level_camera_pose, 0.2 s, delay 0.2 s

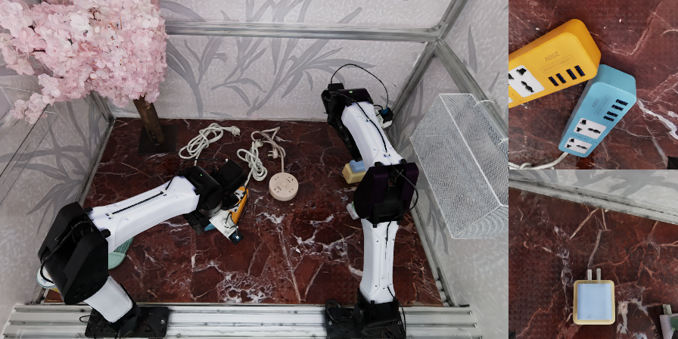R 349 664 563, 63 76 16, 24 0 -97, 92. L -101 733 363, -7 95 29, -74 15 -65, 92. Camera 854, 2 82 57, 100 -2 0
R587666391563576516524500403092 L475683341493595529426515435092

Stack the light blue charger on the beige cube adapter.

done
